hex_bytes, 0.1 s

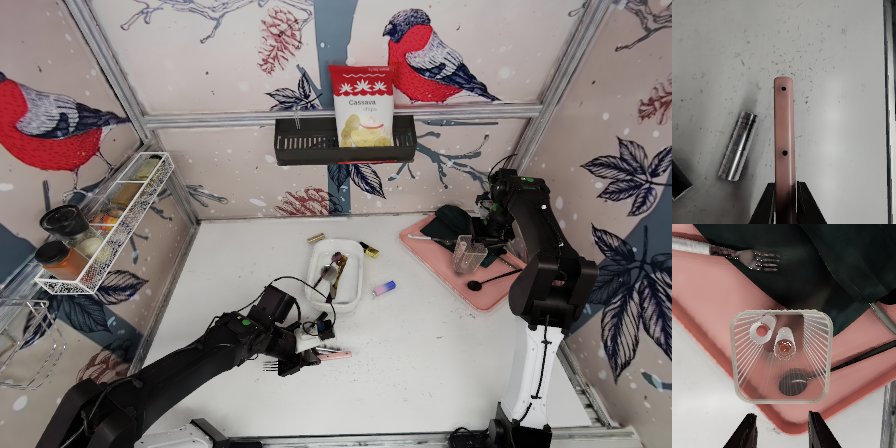R 406 665 557, 1 98 18, 100 0 -7, 30. L -65 724 261, 60 80 2, 14 -7 -99, 12. Camera 817, -1 72 70, 100 2 0

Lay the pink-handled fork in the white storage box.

7C28077807F5864804AB283B77980C8667F6770FF5
